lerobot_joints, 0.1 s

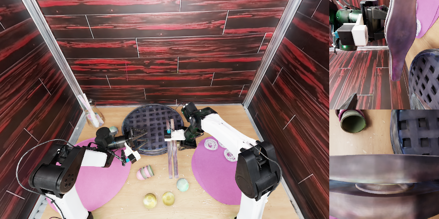R joints 25 108 92 -64 -21 -66, 330 -78 135, 1 40 -92, 100 5 3, 33. L joints -10 105 39 67 64 90, 357 90 177, 26 -96 1, 3 -1 -100, 70. Camera -75 -27 796, 70 3 -71, 2 -100 -3
{"right_j1.pos": 24.9, "right_j2.pos": 107.5, "right_j3.pos": 92.4, "right_j4.pos": -63.6, "right_j5.pos": -21.1, "right_j6.pos": -65.8, "right_grip.pos": 35, "left_j1.pos": -9.6, "left_j2.pos": 104.6, "left_j3.pos": 39.3, "left_j4.pos": 66.9, "left_j5.pos": 64.5, "left_j6.pos": 90.3, "left_grip.pos": 75}

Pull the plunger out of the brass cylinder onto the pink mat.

{"right_j1.pos": 26.9, "right_j2.pos": 114.3, "right_j3.pos": 105.8, "right_j4.pos": -75.1, "right_j5.pos": -27.0, "right_j6.pos": -76.2, "right_grip.pos": 0, "left_j1.pos": -9.9, "left_j2.pos": 105.9, "left_j3.pos": 40.6, "left_j4.pos": 64.5, "left_j5.pos": 64.1, "left_j6.pos": 90.7, "left_grip.pos": 75}
